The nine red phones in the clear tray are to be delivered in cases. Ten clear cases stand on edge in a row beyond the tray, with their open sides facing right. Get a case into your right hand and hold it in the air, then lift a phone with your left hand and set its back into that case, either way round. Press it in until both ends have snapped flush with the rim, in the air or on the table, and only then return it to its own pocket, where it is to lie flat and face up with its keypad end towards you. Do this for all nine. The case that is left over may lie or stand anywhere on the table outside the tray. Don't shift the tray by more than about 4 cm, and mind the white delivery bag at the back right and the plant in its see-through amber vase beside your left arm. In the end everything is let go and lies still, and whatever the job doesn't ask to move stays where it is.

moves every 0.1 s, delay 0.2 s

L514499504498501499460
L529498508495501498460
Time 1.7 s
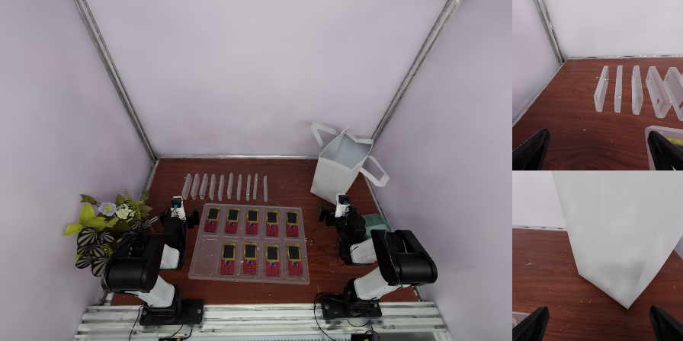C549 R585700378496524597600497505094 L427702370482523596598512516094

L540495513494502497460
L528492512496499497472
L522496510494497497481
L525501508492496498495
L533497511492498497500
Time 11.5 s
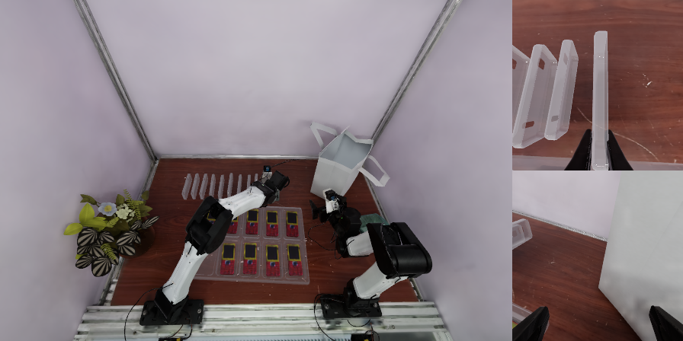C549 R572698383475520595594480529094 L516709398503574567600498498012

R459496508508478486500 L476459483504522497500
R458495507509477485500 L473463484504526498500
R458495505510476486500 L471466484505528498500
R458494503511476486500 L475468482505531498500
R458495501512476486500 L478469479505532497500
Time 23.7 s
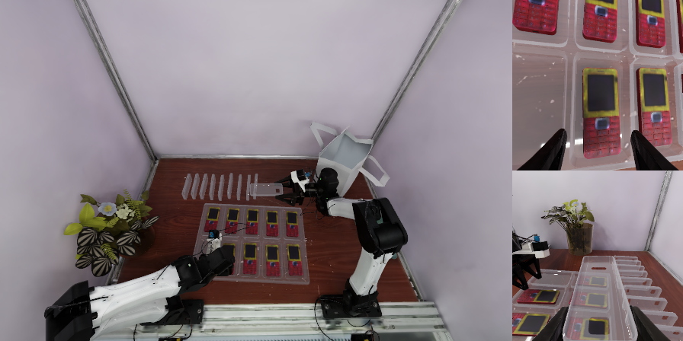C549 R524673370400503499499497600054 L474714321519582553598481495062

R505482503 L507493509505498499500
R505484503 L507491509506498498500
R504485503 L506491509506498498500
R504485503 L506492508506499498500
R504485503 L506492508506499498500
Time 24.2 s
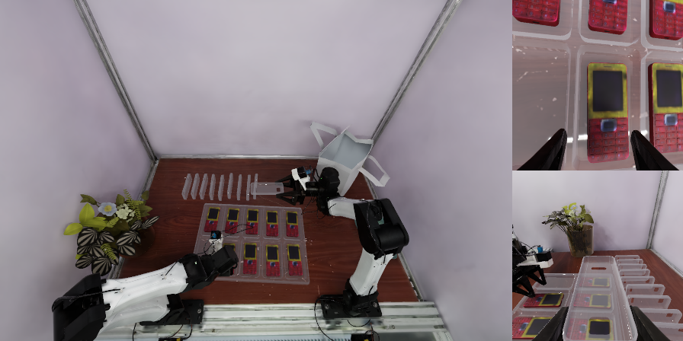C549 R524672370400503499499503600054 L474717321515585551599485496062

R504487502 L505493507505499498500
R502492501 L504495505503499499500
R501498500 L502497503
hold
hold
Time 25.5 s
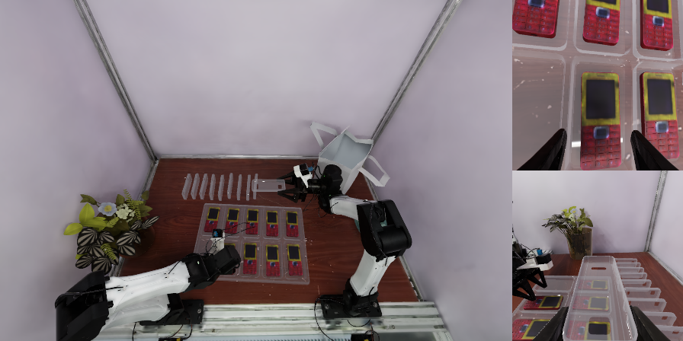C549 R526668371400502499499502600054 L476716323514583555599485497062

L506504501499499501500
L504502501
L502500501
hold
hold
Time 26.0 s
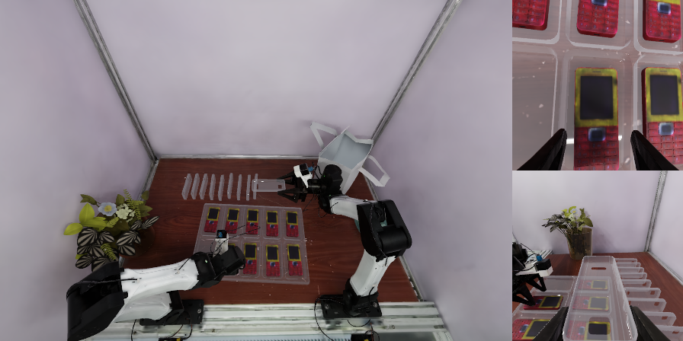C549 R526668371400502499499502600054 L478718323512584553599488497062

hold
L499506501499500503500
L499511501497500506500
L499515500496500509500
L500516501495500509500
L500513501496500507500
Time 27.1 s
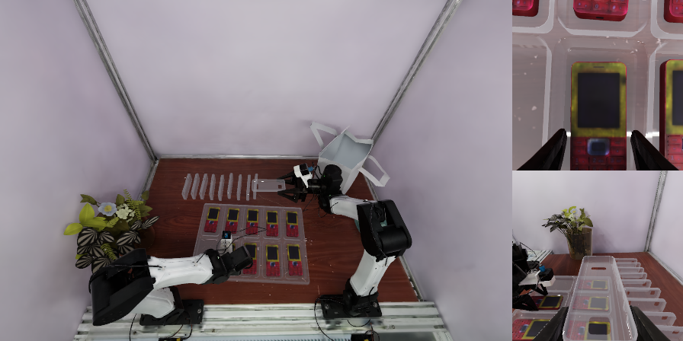C549 R526668371400502499499502600054 L478725323501588547600500498062

L498503498498500501460
L497503498498500501460
L497503498498500501460
L497502498498500501460
L498503498498501501460
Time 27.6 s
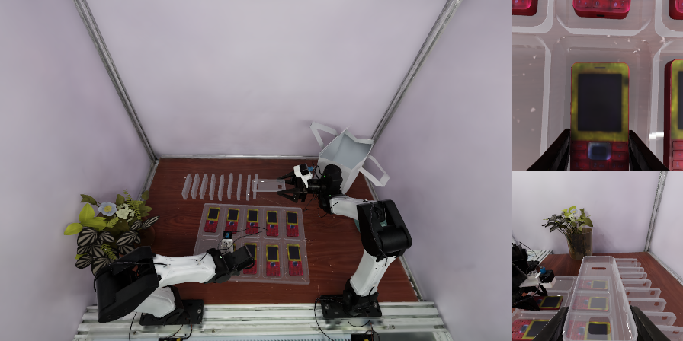C549 R526668371400502499499502600054 L478725323499588547600502498052

L497490498502501494490
L498477497506501486490
L497466497510501480490
L497464497511501478490
L496467497509504483490
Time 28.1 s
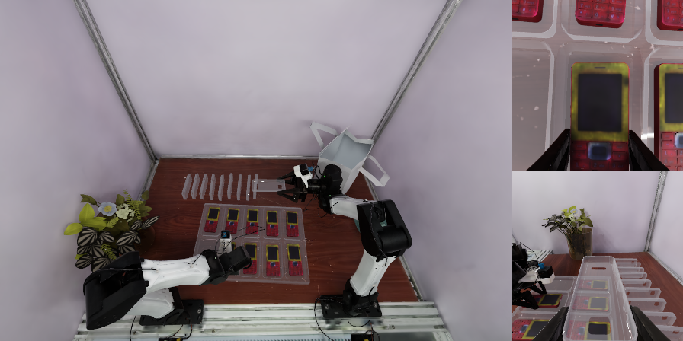C549 R526668371400502499499502600054 L478721323507586551600493498052

L495469496507507488490
L495470497503515497490
L493472499501521505490
L494473507500526510490
L498471512500530510490
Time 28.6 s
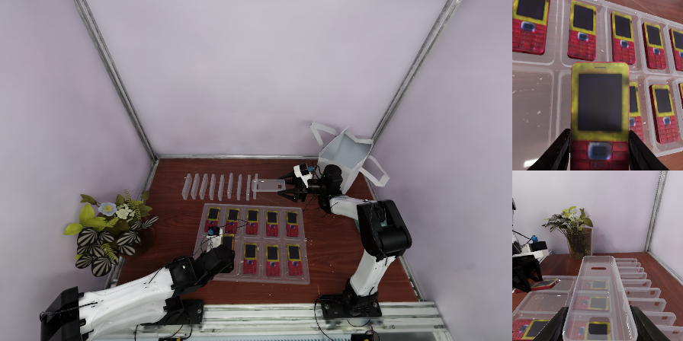C549 R526668371400502499499502600054 L478705324529574561595471490052

R495514498500499500490 L500476514500531509490
R489528496500498499490 L503480512500532508490
R486536494499497499490 L505485508500531507490
R484543489499496499490 L506483509501530505490
R481542486500495500490 L506480511502529504490
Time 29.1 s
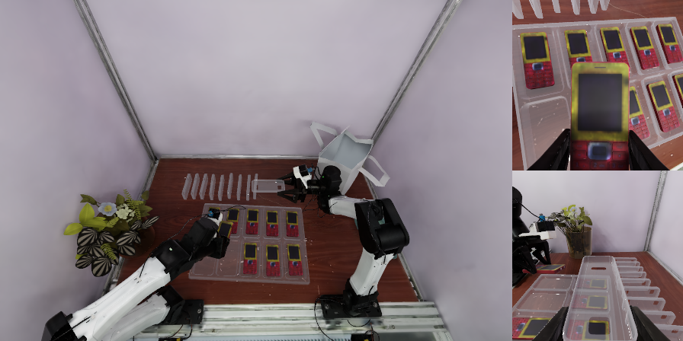C549 R525671372400502499499502600054 L474694333535578553593481468052

R482537486502496500490 L505479512502527503490
R474530487503495500490 L505477513503527503490
R466522487503494501490 L504478513502527503490
R465517488504494501490 L503480511502525503490
R461510490503494501490 L503480512502525502490
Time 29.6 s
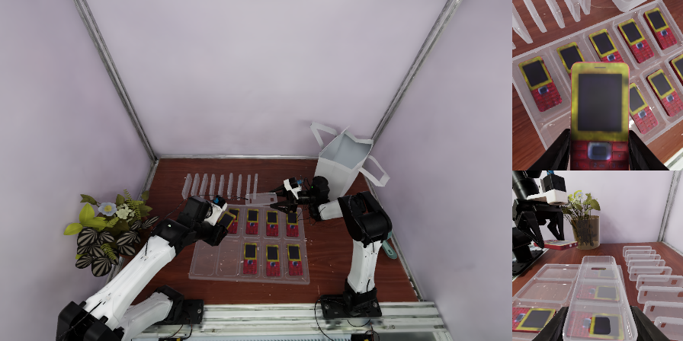C549 R518687367400503492492505600054 L473688340540581542583487445052

R459504492503494502490 L502480511502526502490
R459501494503494502490 L502481511501525502490
R457501492502495501490 L502480511501525502490
R457501490500496500490 L502480510501525502490
R460501491499497500490 L501482508501523502490
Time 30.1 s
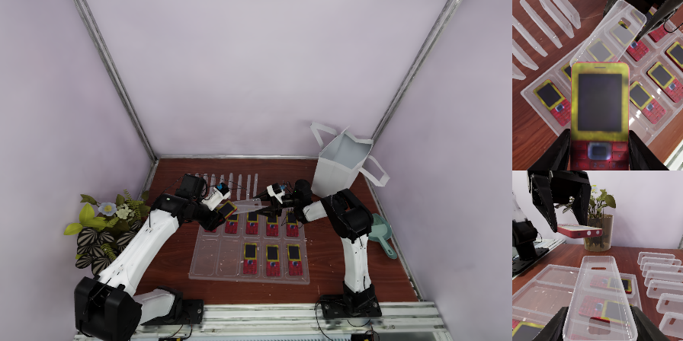C549 R503691363402502482482501598054 L472681350544584533568493427052

R459500491 L500482509500524502490
R460500492497500499490 L500482508499523502490
R461498492496501498490 L500483508499522501490
R472499495496501498490 L501489500499517499490
R484504499496502498490 L501495498498520500490
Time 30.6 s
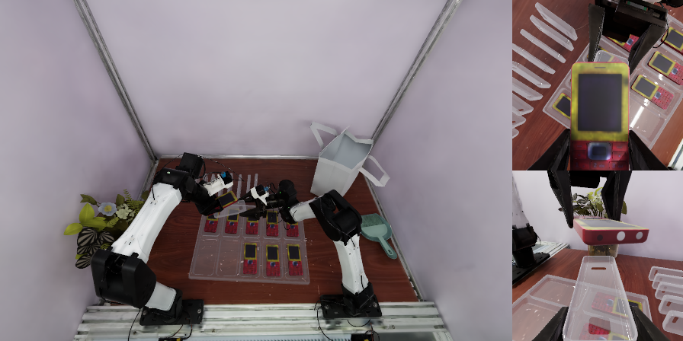C549 R488688358403501476476498597054 L471673359545586523548499412052

R494508501496502498490 L500498501498523502490
R496508502497502498490 L501504502498520501490
R497507501497501498490 L502510497498515499490
R497506500497501498490 L502512490498511498490
R497505500 L503512491498508497490
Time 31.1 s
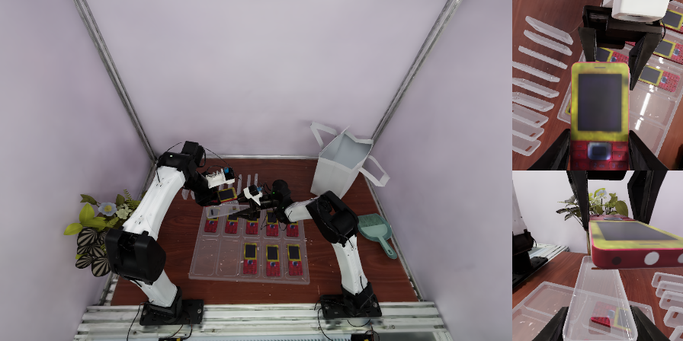C549 R483687358403501477477499597054 L470672363543589514529501404052

R497503499 L503512493498506496490
R498501498 L504510495499505496490
R498499498 L504508497499504496490
R499499499 L504508497500504496490
L504506498500503496490
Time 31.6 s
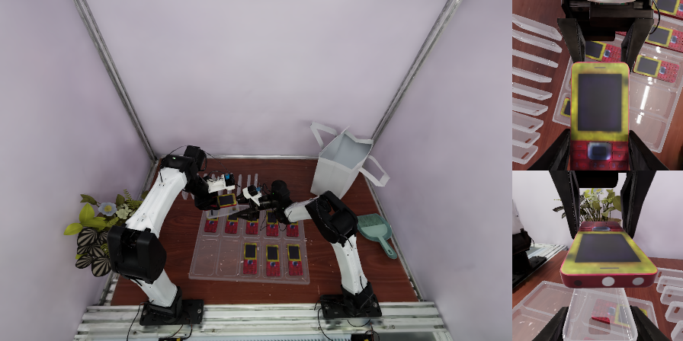C549 R483689358402502478478501598054 L470677361543590510522500402052

L504504497499503496490
L504500498500502495490
L504500497499502495490
L504500497499502495490
L504500497499502495490
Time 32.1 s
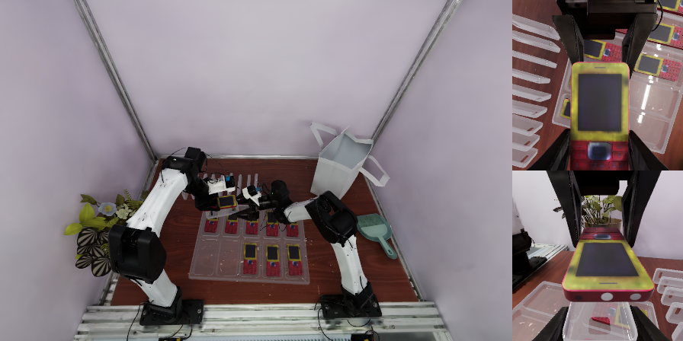C549 R482689358403502478478501597054 L470678361542590509520500402052

L503500497499501496490
L503499497499501497490
L502499498
L501498499
hold
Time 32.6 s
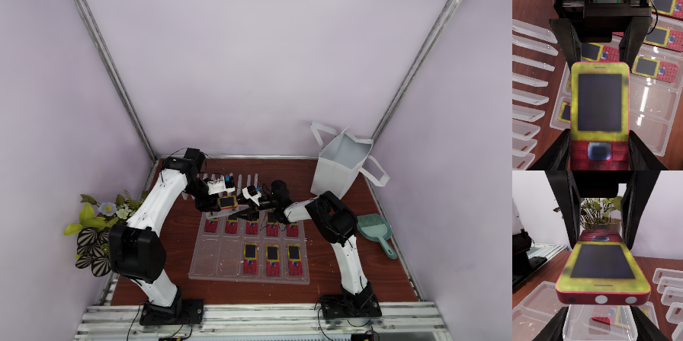C549 R482689358403502478478501597054 L470679361546589508519499402052

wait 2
L500505499
L500510499500499499490
L500513500
L500508501
L501503504504499498490
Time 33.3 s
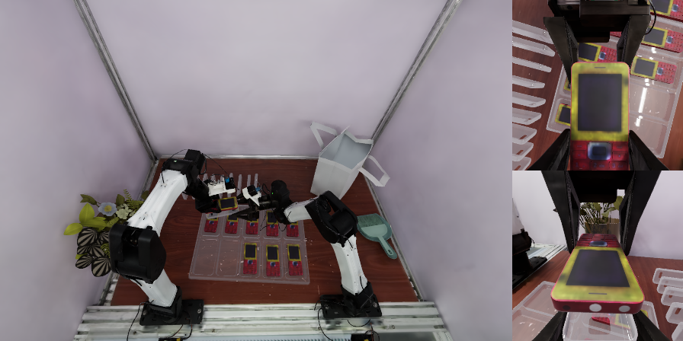C549 R482689358403502478478501597054 L471681360546588506519497402052

L501502503504499498490
L501503502503499498490
L501503503503499499490
L501503503503499499490
L501501502503499499490
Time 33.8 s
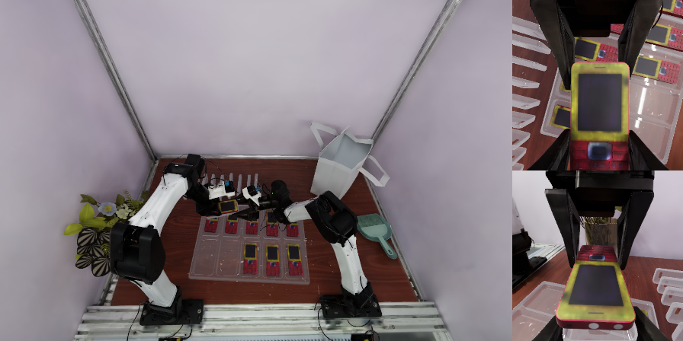C549 R482689358403502478478501597054 L471685360547588506519497402052

L501500502503499499490
R500497500 L501498502
R500497500 L501498502
R500497500 L501498502
R500497500 L501498501
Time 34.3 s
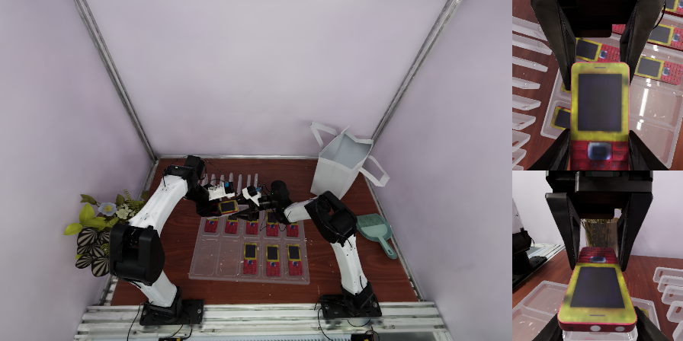C549 R482689358403502478478502597054 L471686360548587508519498402052

R500497500 L500498500
R500497500 L500498500
R500498500 L500498500
R500498499
R500498499
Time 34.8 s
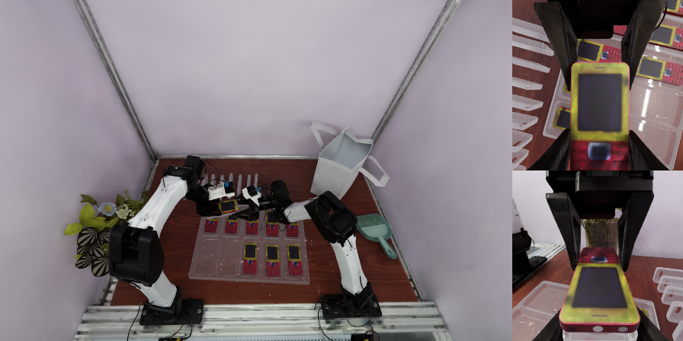C549 R482689358403502478478502597054 L471686360548587509519500402052

R500498499
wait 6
L500502500
L500505500
L500505500500500500521
L500504499500500500521
L500501500500500500519
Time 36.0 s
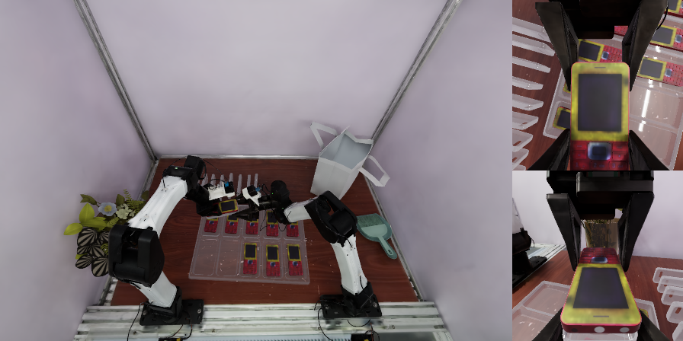C549 R482689358403502478478502597054 L471686360549587509520499402052

hold
hold
hold
L500509499
L500516499
L500516499
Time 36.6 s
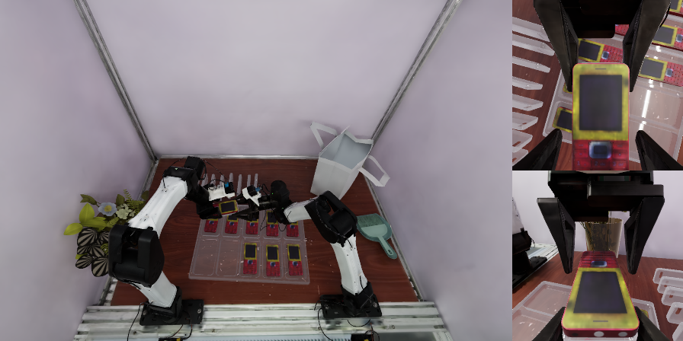C549 R482689358403502478478501597054 L471687361549587510520500402071

L501511502
L501504504501500500460
L501503503501500500460
L500503501500500500460
L501503501500500500460
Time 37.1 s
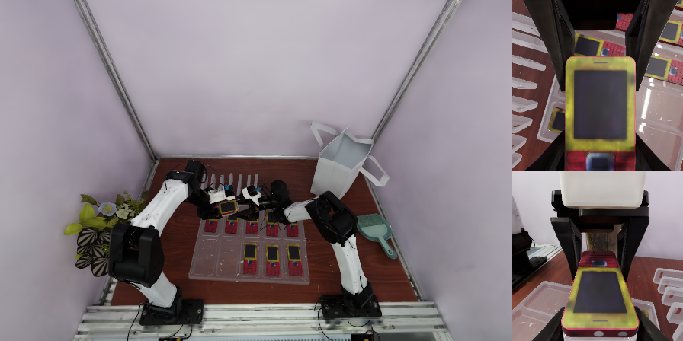C549 R482689358403502478478501597054 L471691360548587509520499402053

L500502501500500500460
L500502501500500500460
R500500501500500500527 L500502501
R500500501500500500527 L500502501
R500500501500500500523 L500502501
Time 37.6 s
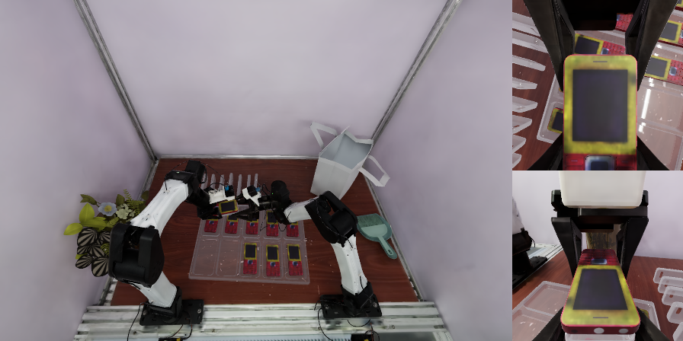C549 R482689358403502478478502597055 L471691360549587509520499402052

hold
hold
hold
R500500501522500505500
R500500501544500510500
R500500501563500514500
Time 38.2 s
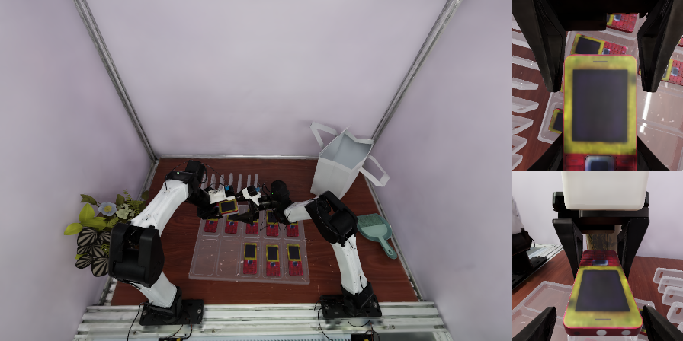C549 R482689358403502478478500597080 L471691360549587510520500402052

R500500501572500516500
R500499501577500517500
R500500501579500518500
R500500501580500518500
R500500501580500518500
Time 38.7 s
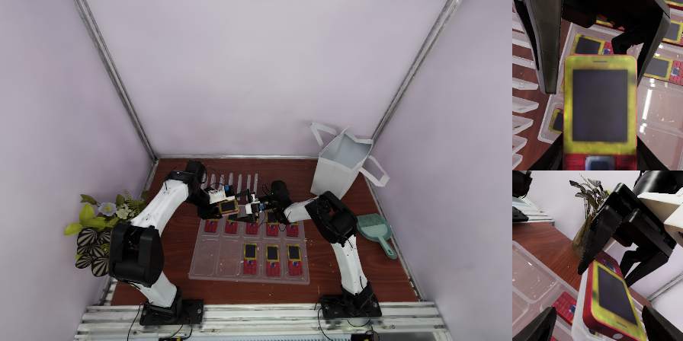C549 R482691358402501478483432572080 L471691360549587510520500402052

R491501499558500513471
R484501498535500507471
R482501498518500503484
R482505499508501500500
R485509501502502499500
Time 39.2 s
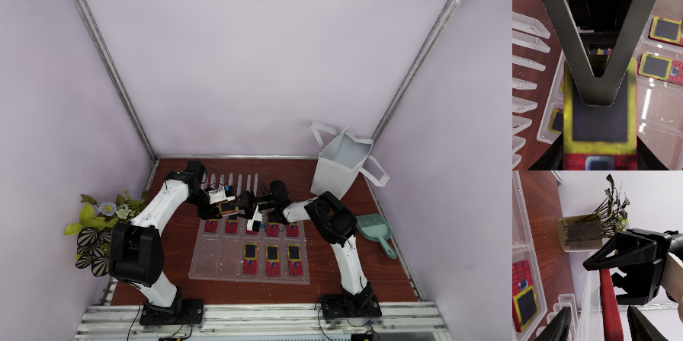C549 R480690358403499477499400507051 L471692360549587509520499402052

R487512503499503498500
R488513503497503497500
R488515503496502497500
R489515504497502497500
R492516504497501497490
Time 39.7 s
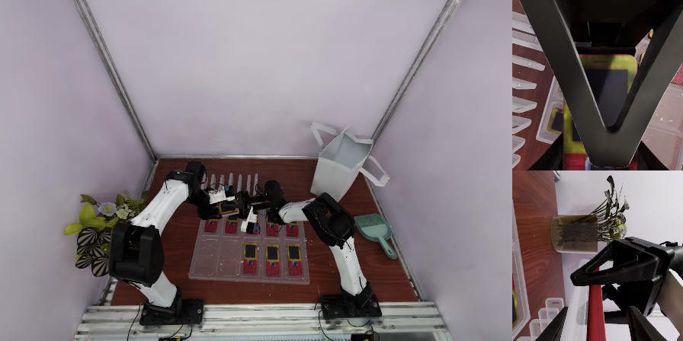C549 R475688357403498477501400501051 L471692360549587509520499402052

R493516504497501497490
R494514503498501498494
R494511503
R494511503
R496511503
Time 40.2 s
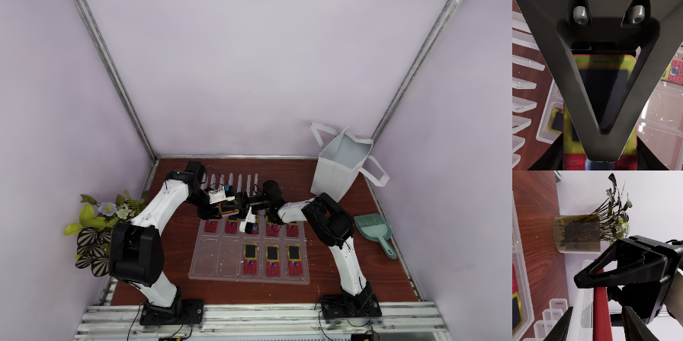C549 R474689357403500477500400503041 L471692360549587509520499402052

R498510502499501499483
R501509501499501499483
R502506501499500499491
R502503501
R502503501
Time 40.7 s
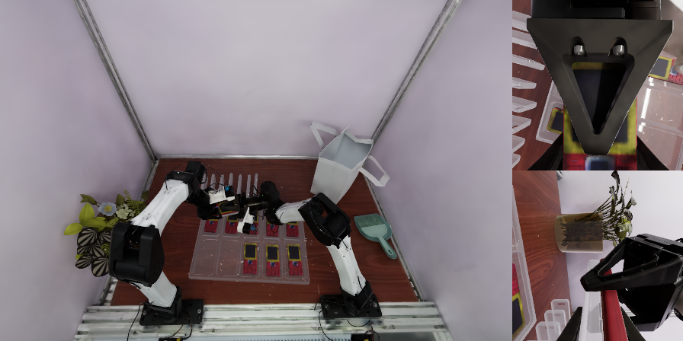C549 R472691358403500478499400503026 L471692360548587509520499402052

R502502500
R502502500 L501499501501500500515
R502502500 L501499501501500500515
R501502500 L501499501501500500514
R501502500
R501502499
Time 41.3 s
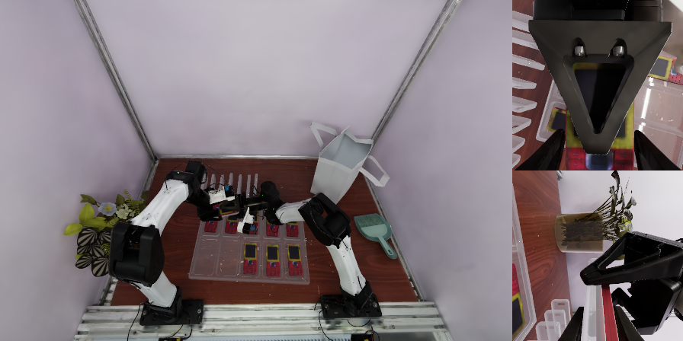C549 R472691358403500478499400503024 L471692360548587509520499402065

hold
R500501499500500499476 L499496500
R500500500500500500476 L499493500
R500500500500500500489 L499494500
R500499500500500500489 L500495498
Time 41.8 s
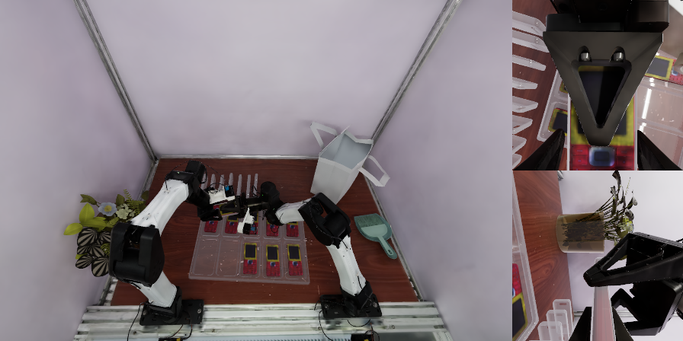C549 R472692357403500478499400504012 L471692361548587510520500402066

R500499500500500500489 L500498497
L500498497
L499498497
L499498497
L499498497
L499499498
hold
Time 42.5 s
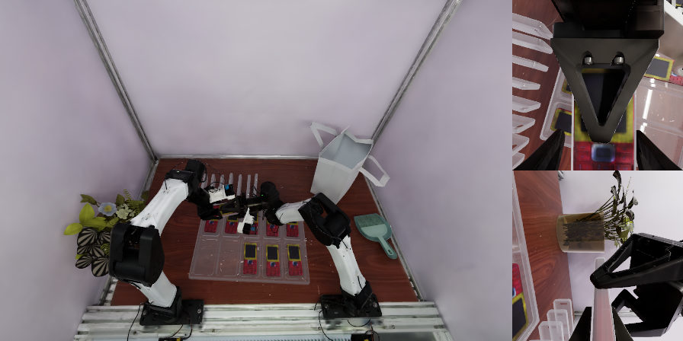C549 R472692357402501478499400504012 L471690361549587510520500402066

hold
hold
L500499500500500500460
L500499500500500500460
L500499500500500500460
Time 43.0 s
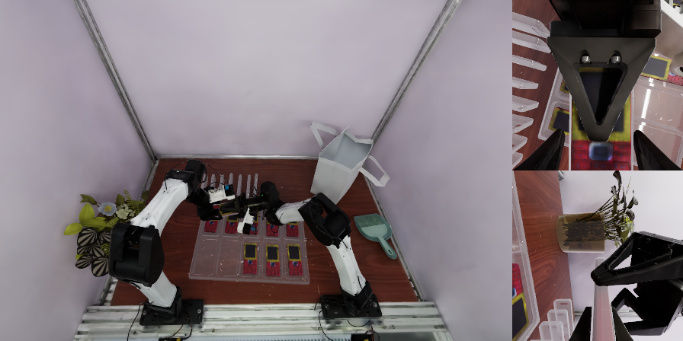C549 R472692358402501478498400504012 L471691360548587509520499402061

L500499500500500500460
L500499500500500500460
R500499500500500500539
R500499500500500500539
R500499500500500500528
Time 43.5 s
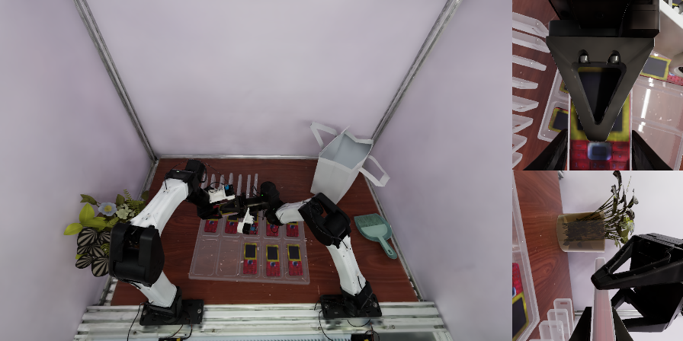C549 R472692358402501478498400504017 L471690360548587509520499402056

hold
hold
hold
hold
R515499503501500501516
R529498506503500501516
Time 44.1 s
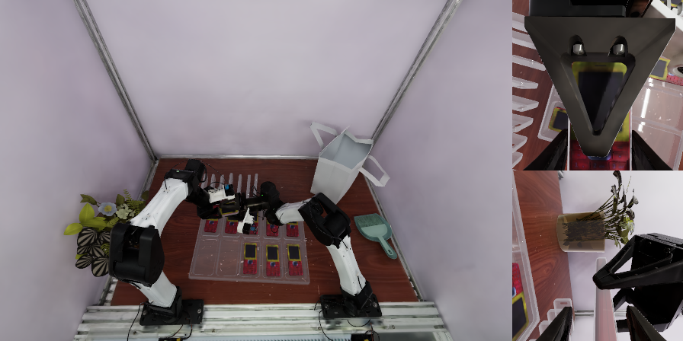C549 R472692358402501478498400504050 L471690360548587509520499402056

R532497506503499501508
R537489509505499503529
R538484507506499504529
R540485504505498504516
R543485505505500503500 L502503495500495499490
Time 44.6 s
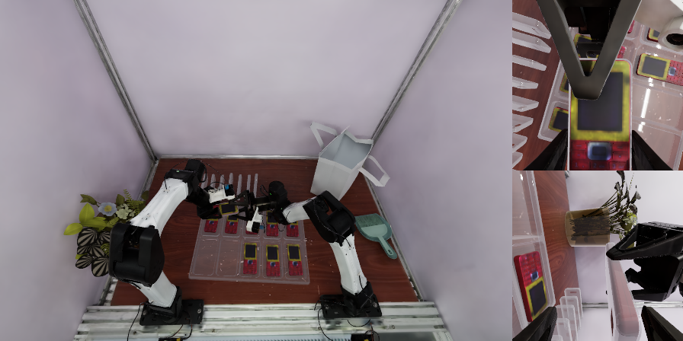C549 R482695361402502480496400506086 L471690360548587509520499402056

R544484505504502502500 L503506489500489497490
R542483504504504501500 L504508485500485497490
R537475506504504501500 L505509485500483496490
R533469509504504501500 L507509489500481496490
R530468510502504501500 L505510491500481496490
